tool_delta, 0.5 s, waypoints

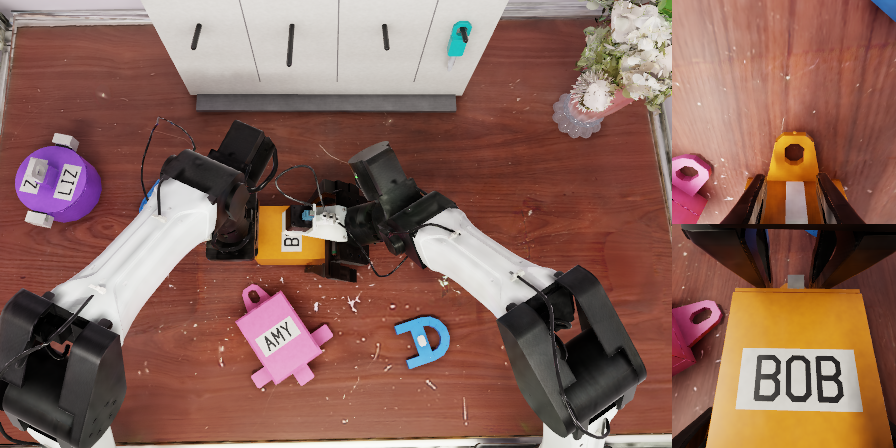R -31 831 186, -73 68 -2, -1 1 100, 95. L -136 823 184, 2 100 -2, -1 2 100, 35. Camera 859, 1 97 24, 100 -1 0

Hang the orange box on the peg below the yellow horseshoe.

R505499470500500499501 L503499469497499502501
